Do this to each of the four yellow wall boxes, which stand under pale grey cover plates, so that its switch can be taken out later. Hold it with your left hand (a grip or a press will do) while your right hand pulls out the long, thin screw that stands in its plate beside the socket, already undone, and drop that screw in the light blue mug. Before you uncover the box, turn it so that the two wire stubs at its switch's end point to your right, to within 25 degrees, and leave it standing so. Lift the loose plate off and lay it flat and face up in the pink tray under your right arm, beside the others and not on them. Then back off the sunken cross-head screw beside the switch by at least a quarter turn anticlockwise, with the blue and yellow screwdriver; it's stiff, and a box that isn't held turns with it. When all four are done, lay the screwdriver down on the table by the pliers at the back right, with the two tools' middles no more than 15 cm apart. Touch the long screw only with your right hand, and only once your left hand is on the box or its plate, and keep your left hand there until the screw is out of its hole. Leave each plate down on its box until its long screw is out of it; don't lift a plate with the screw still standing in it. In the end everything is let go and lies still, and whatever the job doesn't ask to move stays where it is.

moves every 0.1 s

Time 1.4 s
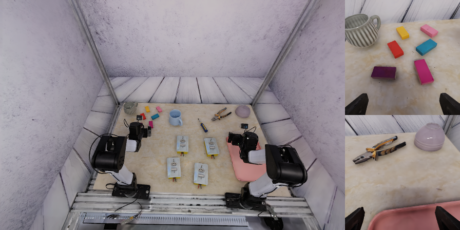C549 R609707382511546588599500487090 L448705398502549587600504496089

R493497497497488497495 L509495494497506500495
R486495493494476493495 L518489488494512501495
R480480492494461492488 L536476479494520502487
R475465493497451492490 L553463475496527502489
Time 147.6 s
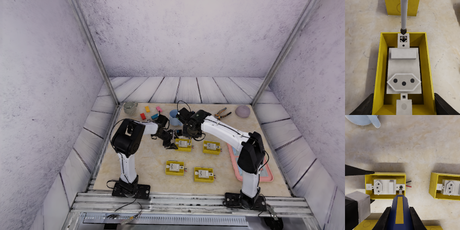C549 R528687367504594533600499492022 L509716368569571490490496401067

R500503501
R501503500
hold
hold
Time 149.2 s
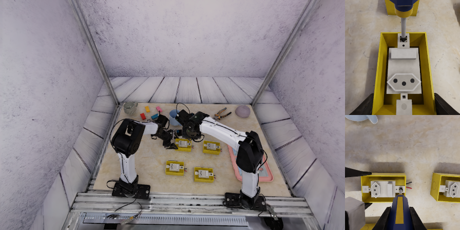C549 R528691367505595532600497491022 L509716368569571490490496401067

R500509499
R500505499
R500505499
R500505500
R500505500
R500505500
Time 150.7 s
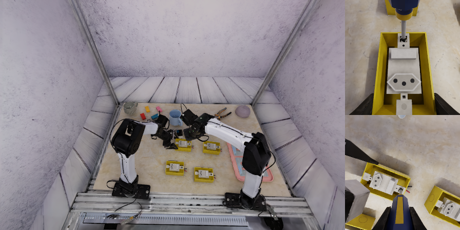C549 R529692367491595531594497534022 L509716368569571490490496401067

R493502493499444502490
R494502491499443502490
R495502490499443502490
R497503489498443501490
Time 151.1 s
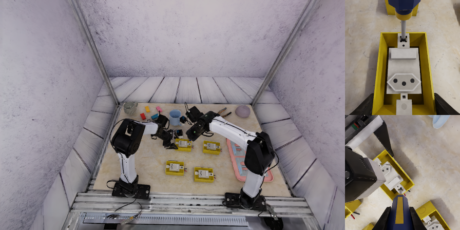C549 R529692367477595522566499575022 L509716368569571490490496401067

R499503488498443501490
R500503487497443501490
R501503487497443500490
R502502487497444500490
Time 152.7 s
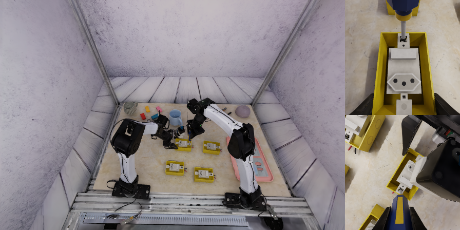C549 R528692369472595485457501590023 L509716369569572491490496401067

R501499499499505502490
R501499499499503502490
R503491496498502501490
R505484492497501500490
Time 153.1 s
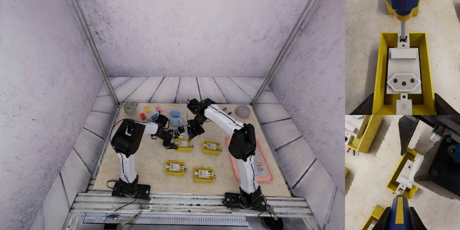C549 R528692369472595486460501591023 L509716369569572491490496401067

R503477496498501501490
R500471500500501502490
R500478498
R503492494496501500490
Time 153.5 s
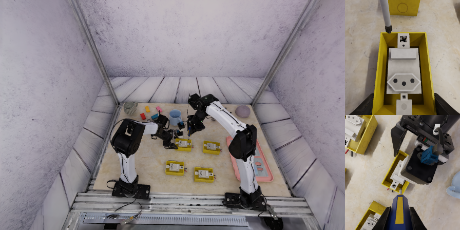C549 R527683371469595492460495592023 L509716369569572491490496401067

R504502490493500499490
R504503491494500499490
R503503492494500500490
R502502493495500500490
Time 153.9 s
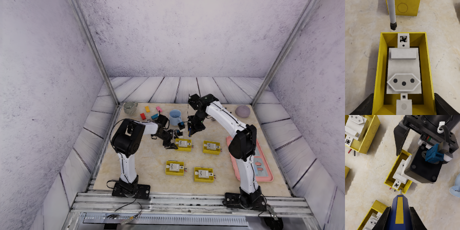C549 R528684370470595490460497592023 L509716369569572491490496401067

R502501493495500500490
R500501494496500501490
R498499496
R498498498
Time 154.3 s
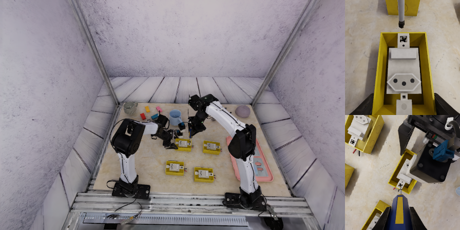C549 R529685369471595487461501592023 L509716369569572491490496401067

R498498499
R499498500
hold
hold
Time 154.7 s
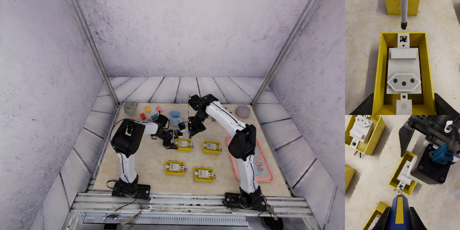C549 R528684369470594486461501592023 L509716369569571490490496401067

hold
R497497504502513500490 L500500500500500500523
R495496508502525500490 L500500500500500500523
R494489502503539500490 L500500501500500500517
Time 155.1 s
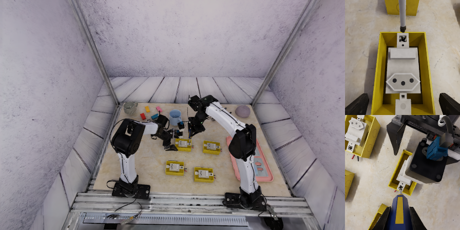C549 R528686369469594488473504596022 L509716368569572490490495401088

R494477496505547501490
R490472485508553501490 L496487498499501500500
R484473477509555502490 L491475494497502501500
R482486470507557502490 L482458484499502500500
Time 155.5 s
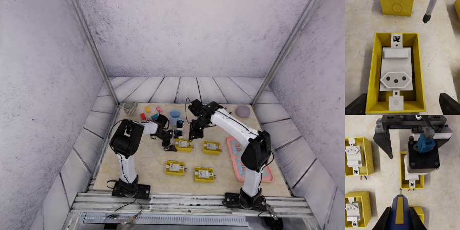C549 R527681359470595503518503598022 L508713366568572488489493401088

R483495468505559502490 L474446479
R487501473505561501490 L463458457
R489501476506563501490 L457478436
R493500481507563501490 L454499421494501501500
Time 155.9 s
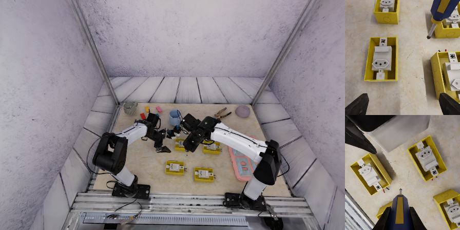C549 R522683343479596516564502577022 L497699354569571491490498401088

R498502483508564500490 L455503421495500501500
R498499484509563501490 L469509436498496500500
R499499481509562500490 L483514447499494500500
R497500482508558501490 L501518465498498500500
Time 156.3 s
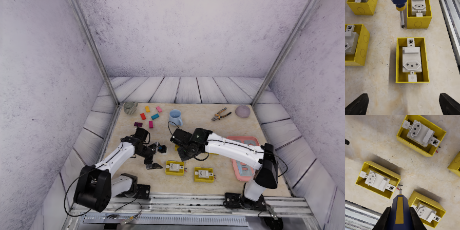C549 R519684333493597525594498533022 L487700332571571494493499400088

R494500484508554501490 L513518480498500501500
R493499491508539502490 L513512496
R492497496508525501490 L507509504499497502500
R496495502508514501490 L501505509500496502500
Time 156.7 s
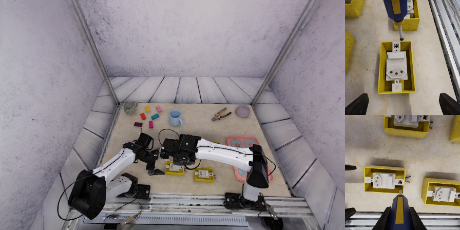C549 R514686327502597526600498499023 L490703327571570490489497401088

R498495506508508500490 L499505509500496502500
R500495507508505500490 L498506507500497503500
R500495507508503499490 L498506506500497503500
R499495508508502499490 L498505505500498503500
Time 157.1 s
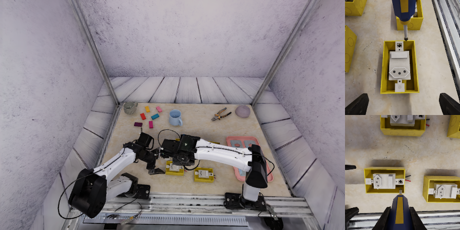C549 R514686326503596527600498494023 L490704328570570491491497400088

R499495508508501499490 L499503504
R499496507507500499490 L499502502
R500497506505500500490
R499498504503500500490
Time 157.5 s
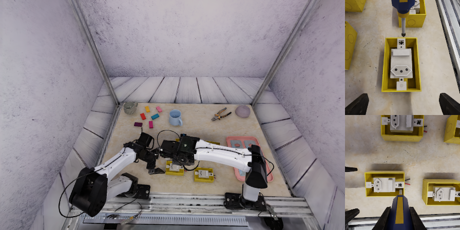C549 R514685328505595531600497494023 L490704329569572492492496400088

R499499503
hold
hold
hold
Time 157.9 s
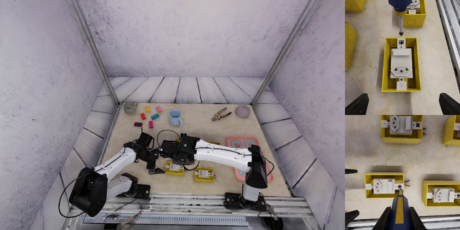C549 R515685328505594533600497493023 L490705329569572492492496400088

hold
R498503500500500501490 L507505505502498499500
R496505501500499502490 L513511510503496498500
R498508500 L516520509503497498500
R501511499 L517526506502498498500
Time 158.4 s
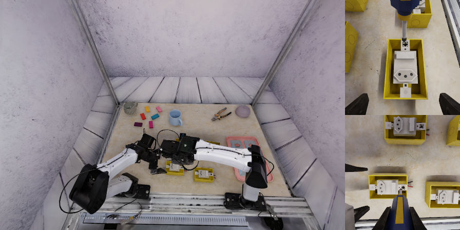C549 R513685329503594533600499493023 L493708330570571494494497400088

R504510498 L512526501501500499500
R504506498 L507523498500500500500
R503503498 L504514500
R504503498 L503507500
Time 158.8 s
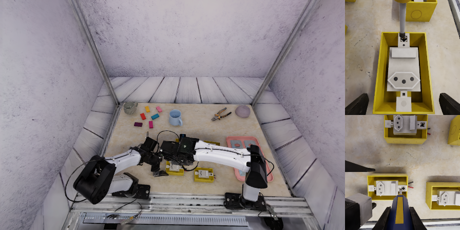C549 R513687329503594533600499493023 L494715330569572493494496400088

R505503498 L502502501
R504501498 L501502499
R502498499 L501503498
R501497499 L500503497
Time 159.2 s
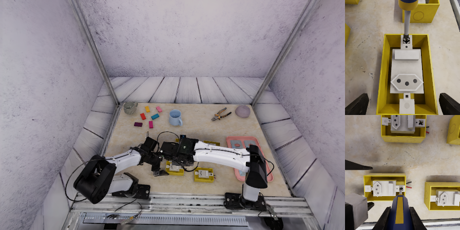C549 R514688328504594533600498494023 L495715330570571494494497400088

R501497499 L500503497
R501497499 L499502498
L500501499500501500464
L500500500500501500464
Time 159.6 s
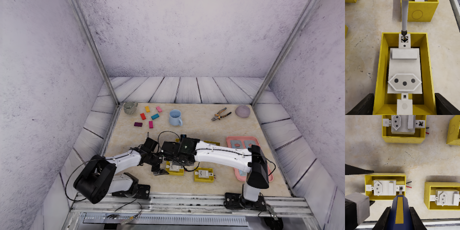C549 R514687328503594533600499494023 L495715330570571493494497400070

L500500500500501500480
L500500500500500500486
L500500500500500500486
L500500500500500500486
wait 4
R500503501
R500505501500501500490
R500508501
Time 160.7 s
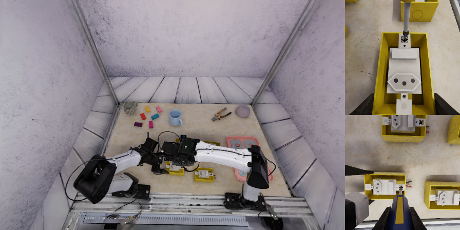C549 R514688328503594533600498494023 L495715330570571493494497400067

R499509501
R498509501
R497509501
R497509501
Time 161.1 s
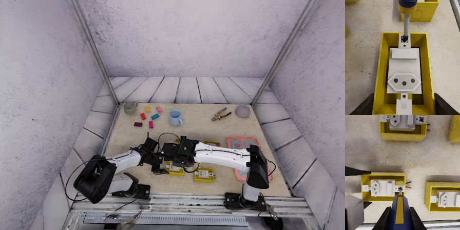C549 R514691328504594533600498494023 L495715330570571493494497400067

R498510500500501500490
R499507500
R499505500
R499504500
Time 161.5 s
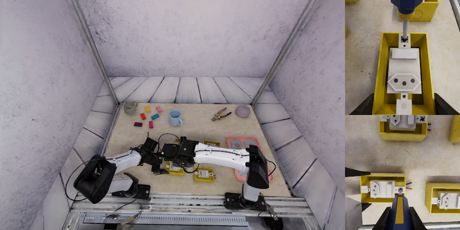C549 R514692328503594533600498494023 L495715330570571493494497400067

R499504500
R499504500
R499504500
R499504500
R499504500
R500504500
R500504500
R499504500
R499503500
R500503499
R499503500
R500503500
R495502500500487500490
R490502500500474500490
R489501499500461501490
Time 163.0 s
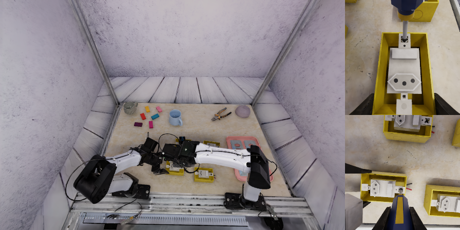C549 R514692328501594534600497505023 L495715330570571493494497400067

R488501497500453502490
R490501497499448502490
R490501496499446502490
R491501494499444501490
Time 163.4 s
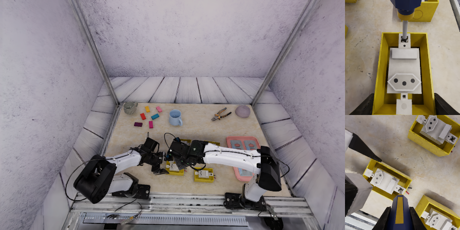C549 R515692328486594530588498547022 L495715330570571493494497400067

R492501493499443501490
R494502491499442501490
R496502490499442501490
R497502489499442501490
